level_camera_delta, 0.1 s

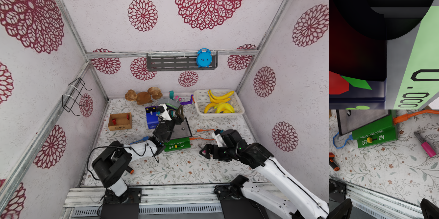R 220 699 279, -48 83 29, 87 49 4, 90. L 51 575 494, 34 -22 92, 75 -52 -40, 72. Camera 881, -1 77 64, 100 2 0

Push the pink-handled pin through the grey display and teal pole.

R523549529534474484501 L510500519480496466458
